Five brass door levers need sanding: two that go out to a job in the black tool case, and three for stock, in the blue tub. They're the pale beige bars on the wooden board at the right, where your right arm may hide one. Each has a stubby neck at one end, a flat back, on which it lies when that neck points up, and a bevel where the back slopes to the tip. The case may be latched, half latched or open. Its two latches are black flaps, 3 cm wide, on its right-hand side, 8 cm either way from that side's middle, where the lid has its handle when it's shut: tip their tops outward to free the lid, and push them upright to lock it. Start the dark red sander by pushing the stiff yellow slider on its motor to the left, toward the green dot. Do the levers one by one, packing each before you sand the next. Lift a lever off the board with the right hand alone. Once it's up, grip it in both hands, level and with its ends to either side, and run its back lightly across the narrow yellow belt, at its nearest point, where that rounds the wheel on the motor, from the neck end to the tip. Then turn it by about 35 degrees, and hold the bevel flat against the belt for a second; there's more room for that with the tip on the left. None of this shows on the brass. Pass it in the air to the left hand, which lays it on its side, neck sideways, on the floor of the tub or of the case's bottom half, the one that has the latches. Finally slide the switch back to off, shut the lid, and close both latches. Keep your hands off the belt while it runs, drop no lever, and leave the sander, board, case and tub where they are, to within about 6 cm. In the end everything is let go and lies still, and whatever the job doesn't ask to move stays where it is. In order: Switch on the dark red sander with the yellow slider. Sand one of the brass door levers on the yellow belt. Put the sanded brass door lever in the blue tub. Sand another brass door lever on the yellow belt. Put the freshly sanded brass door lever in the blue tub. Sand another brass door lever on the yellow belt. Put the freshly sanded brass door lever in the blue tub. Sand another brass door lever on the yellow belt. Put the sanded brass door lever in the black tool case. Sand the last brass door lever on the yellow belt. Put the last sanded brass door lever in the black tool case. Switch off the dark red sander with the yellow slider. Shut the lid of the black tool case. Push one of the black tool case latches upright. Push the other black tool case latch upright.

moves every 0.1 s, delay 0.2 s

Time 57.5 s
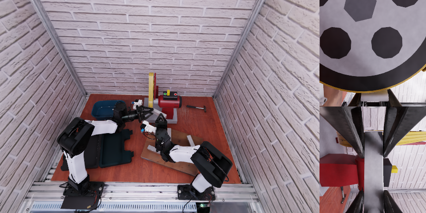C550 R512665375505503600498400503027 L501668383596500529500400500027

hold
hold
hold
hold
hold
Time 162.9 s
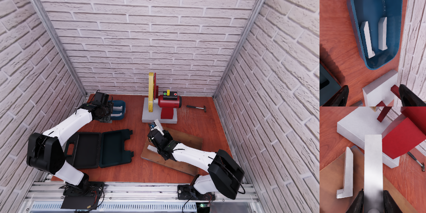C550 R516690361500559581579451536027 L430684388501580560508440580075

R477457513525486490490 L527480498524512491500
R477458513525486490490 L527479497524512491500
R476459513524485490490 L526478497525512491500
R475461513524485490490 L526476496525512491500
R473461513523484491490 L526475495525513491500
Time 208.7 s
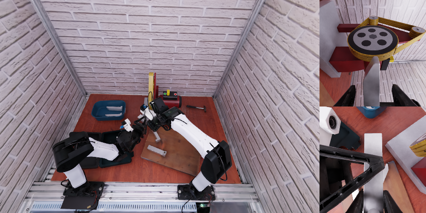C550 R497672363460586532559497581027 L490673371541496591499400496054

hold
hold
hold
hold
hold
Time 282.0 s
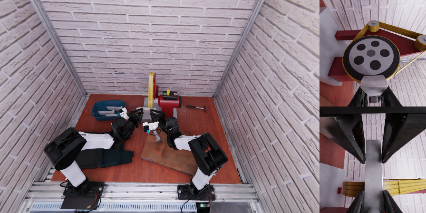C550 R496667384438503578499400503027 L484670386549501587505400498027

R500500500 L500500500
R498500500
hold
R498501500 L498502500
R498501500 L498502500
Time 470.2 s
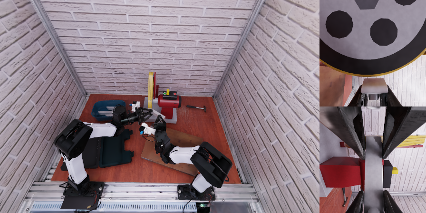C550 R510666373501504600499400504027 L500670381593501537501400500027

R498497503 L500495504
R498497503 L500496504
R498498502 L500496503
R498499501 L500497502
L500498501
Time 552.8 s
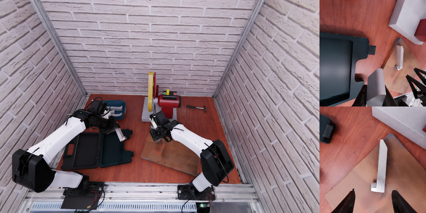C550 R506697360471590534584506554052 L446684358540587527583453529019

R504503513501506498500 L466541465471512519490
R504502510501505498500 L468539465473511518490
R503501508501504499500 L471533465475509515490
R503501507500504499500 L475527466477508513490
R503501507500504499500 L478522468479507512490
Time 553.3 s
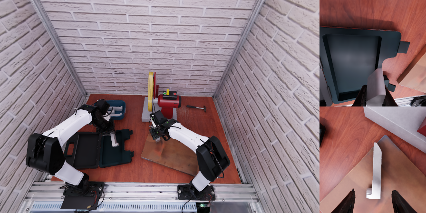C550 R507698363475590536586503551052 L437696355523597504594476525019

R503502506500504499500 L480520468480506511490
R502501505500503499500 L481518468480505509490
R502501504 L482516468480504508490
R502500503 L485513468481503507490
R502500501 L486512468482503507490
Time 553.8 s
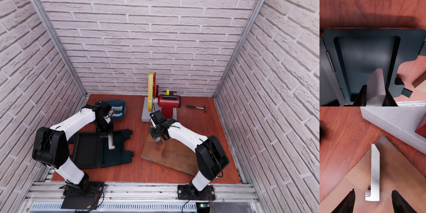C550 R507699364477590537587502549052 L432702354514599496597487521019

L486512468481503507490
L485514467481503507490
L486513467480502507490
L487510467482502506490
L489508467482501505490
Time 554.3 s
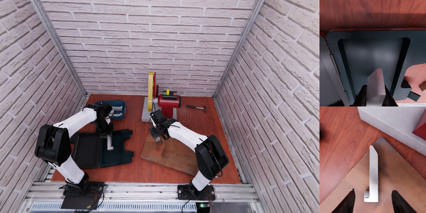C550 R507698365477590537588502548052 L430705354510599493598492519019

L489506467483501505490
L490506467483501504490
L490506467483501504490
L491505468484500504490
L492503472486500503490
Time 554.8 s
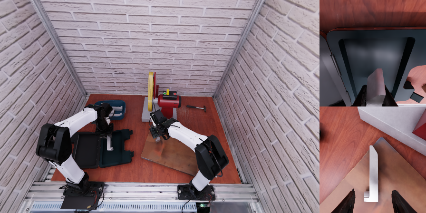C550 R507698365477590537588502548052 L429706353508599490598494518019

L494501476489500503490
L495501480491500502490
L497501484493500502490
L498501490495500501490
L499500495
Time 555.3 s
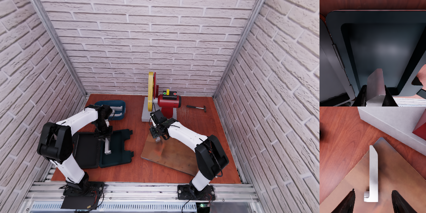C550 R507698365477590537588502548052 L427706348506598481598498518019

hold
hold
hold
hold
hold
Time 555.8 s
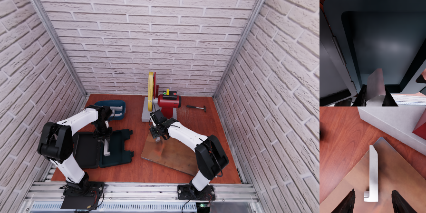C550 R507699365478590537588502548052 L427707345505597477598500518019

hold
hold
hold
hold
hold
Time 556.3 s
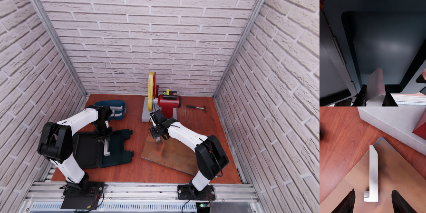C550 R507699365478590537588502548052 L427707345505597477598500518019

hold
hold
hold
hold
hold
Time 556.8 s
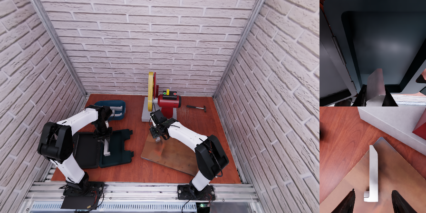C550 R507699365478590537588502548052 L427707345505597477598500518019

hold
hold
hold
hold
hold
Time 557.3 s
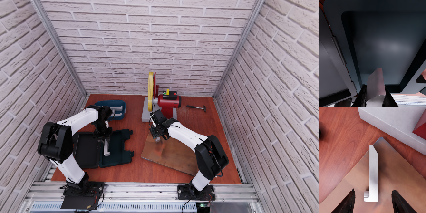C550 R507699365478590537588502548052 L427707345505597477598500518019

hold
hold
hold
hold
hold
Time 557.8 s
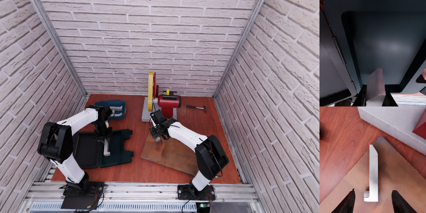C550 R507699365478590537588502548052 L427707345505597477598500518019

hold
hold
hold
hold
hold
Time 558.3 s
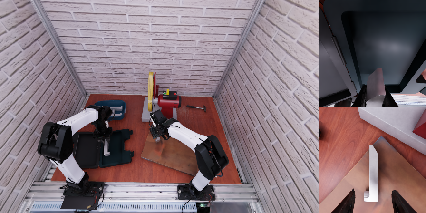C550 R507699365478590537588502548052 L427707345505597477598500518019

hold
hold
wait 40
R500510500 L500511500
R500520500 L500521500
R500527501 L499526500
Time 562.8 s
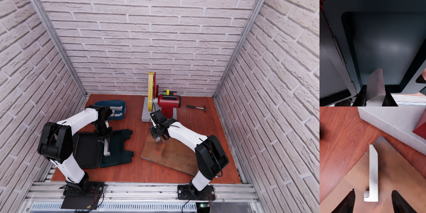C550 R507699365478590537588502548052 L427707346505597477598500518019

R498526503 L499525499
R496520506 L499518500
R496518507 L500514501
R496516506 L500513499
R497516505 L500513498
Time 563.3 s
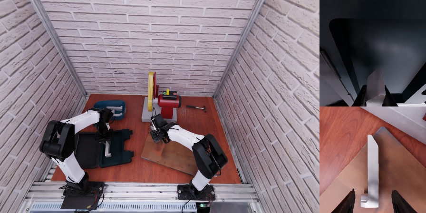C550 R508707363478591536588502548052 L427713346505597477598499519019

R498514504 L499511497
R498513504 L499511497
R498513504 L499511497
R498515504 L499513496
R499516503 L499512496
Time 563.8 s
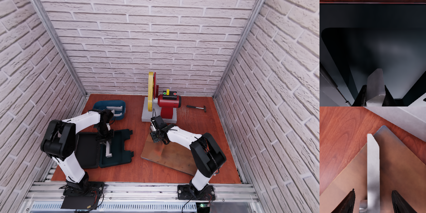C550 R508710364478590537588502548052 L427716347505597478598499519019

R499513503 L499510496
R499509503 L499507496
R498507503 L499506496
R499507502 L499505495
R499507502 L499505495
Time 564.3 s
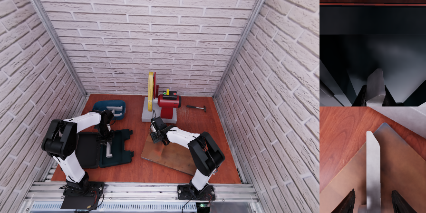C550 R508713364477590538588502548052 L427718347505598478598499519019

R499507502 L499504496
R500506501 L499503498
R500503501
hold
hold
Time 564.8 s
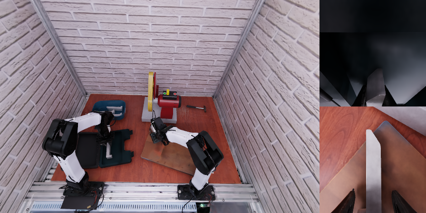C550 R508714364478590537588502548052 L427719346505597477598500519019

hold
hold
hold
hold
hold
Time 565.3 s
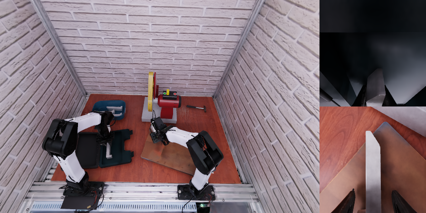C550 R508714365478590537588502548052 L427719346505597477598499519019

hold
hold
hold
hold
hold
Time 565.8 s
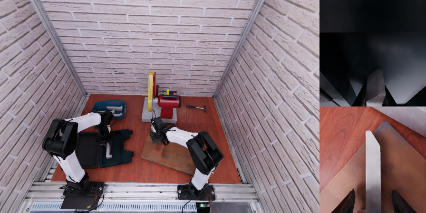C550 R508714365478590537588502548052 L427719346505597477598499519019

hold
hold
hold
hold
hold
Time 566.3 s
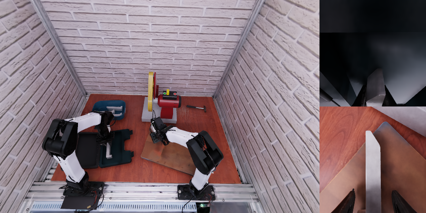C550 R508714365478590537588502548052 L427719346505597477598499519019

hold
hold
hold
hold
hold
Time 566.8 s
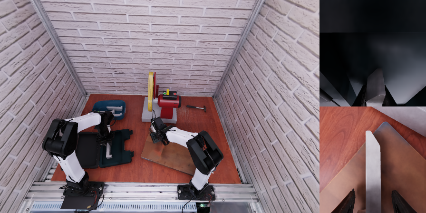C550 R508714365478590537588502548052 L427719346505597477598499519019

hold
hold
hold
hold
hold
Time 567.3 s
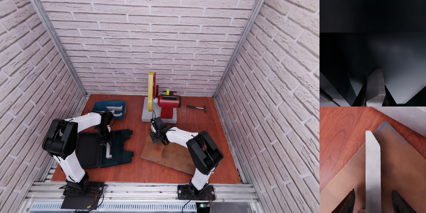C550 R508714365478590537588502548052 L427719346505597477598499519019

hold
hold
hold
hold
hold
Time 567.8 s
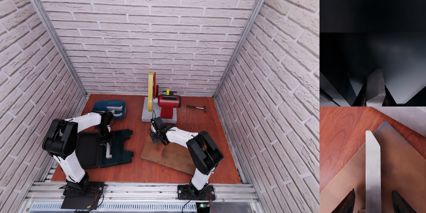C550 R508714365478590537588502548052 L427719346505597477598499519019

hold
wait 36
R499499501499500500460 L500500500500500500514
R497499503499500500460 L500500500500500500514
R498499503499500500466 L500500500500500500512
R499499503500501500471 L502497503
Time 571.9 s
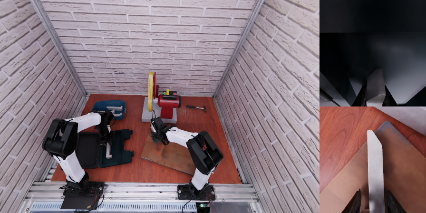C550 R507714364477590536588503548032 L426720345505597476598500519026

R500499501500501500471 L503496504
R500499501500501500471 L503497504
L503483504
L503470504
R500487500501500500490 L504450503503500497500
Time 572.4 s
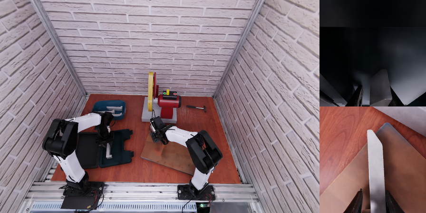C550 R507714365478591536588503548030 L426720345504597476598501519032

R500475500501499500490 L505435501504499495500
R497461499501496501490 L508441497505497491540
R494448499503493502490 L511455495506496487540
R491442501505492503490 L511472492504496486525
R485439501506486504490 L515479495506495482505
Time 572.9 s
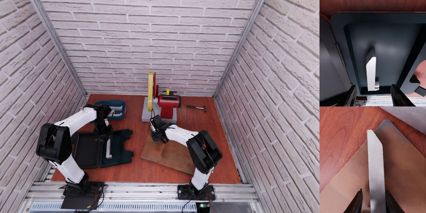C550 R508711364480593532587502549030 L427703349509598483598495520061

R480443498505480503490 L519483497509494479500
R477450495504476502490 L522484500511493477500
R475454493504473502490 L525484505514493475500
R473459491503472502490 L526484509516493474500
R471464490503470502490 L526484510516492474500
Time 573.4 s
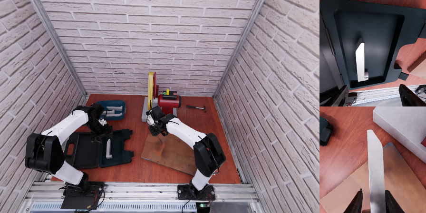C550 R503694365473591531578502563030 L431697346529595492593474526075

R470470490502470502490 L526482511516492473500
R470475490501470501490 L526480513517492473500
R472479489501471501490 L526479514517492473500
R473481489501473502490 L526478514518492473500
R477485489501477503490 L526476515518492472500
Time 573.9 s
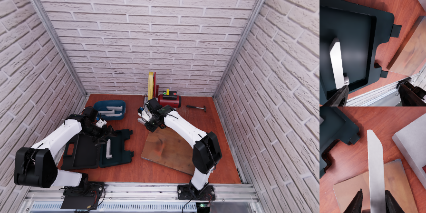C550 R494683365465591522555501584030 L439695347554584509579446528075

R480487490501481503490 L525475516519492472500
R485489491502487504490 L525473517519492472500
R488490493502491504490 L524470517520493472500
R489490494502494505490 L524468517521493472500
R490490495502495505490 L524465517522493472500
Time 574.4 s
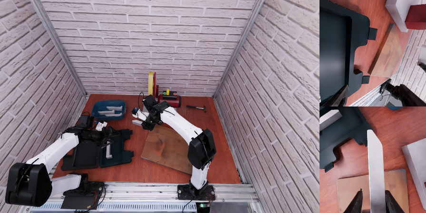C550 R489680364463592514537501593030 L446693348572563528557423527075

R489490496502495505490 L524463516522494472500
R490490496502496505490 L524460516523494472500
R491490497502497505490 L523456516524494472500
R493491499502498504490 L523454515525493472500
R495491501502499503490 L523454518525492474500
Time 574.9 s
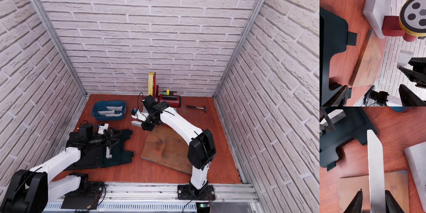C550 R488680363462592512533502594030 L453691351581537545530407521075

R498492501502500502490 L524452519525492476500
R499492501 L526452522523493480500
R499493501 L525452522521494484500
R499493501 L515453517519495487500
R500494501 L513456518517496490500
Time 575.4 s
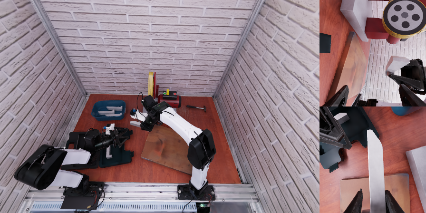C550 R486680362460591512532502595031 L464689356583515553510401512075

R500496501 L513464515514497492500
L515471514511499494500
L514475510509500495500
R501502500 L511476509509499495500
R501502500 L510477507508500495500
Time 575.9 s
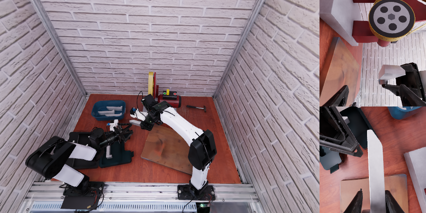C550 R486678362459590513532501595031 L470684361582506556504400504075

R501502500 L510479506508500495500
R501502500 L510478506508500495500
R501502500 L510478506508500495500
R501502500 L509478505508500495500
R501502500 L506478504507500495500
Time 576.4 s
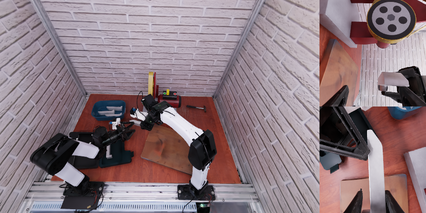C550 R486678362459590513532501595031 L473683364582505557504400504075

R501502500 L504479502507501495500
R501502500 L504478501508501495500
R501502500 L504479501508501496500
L504479501508501496500
L503480500507501496500
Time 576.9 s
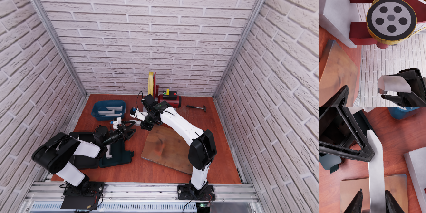C550 R486678362459590513532501595031 L474683364582505557503400503075

L502485500505501497500
L501491499503501498500
L500494499
L500497499
hold
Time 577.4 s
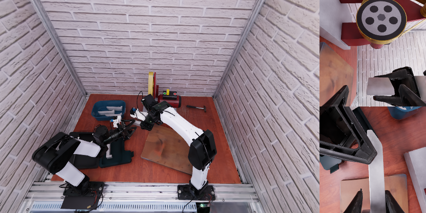C550 R486678362459590513532501595031 L475678365582499557500400498076

hold
hold
hold
hold
hold
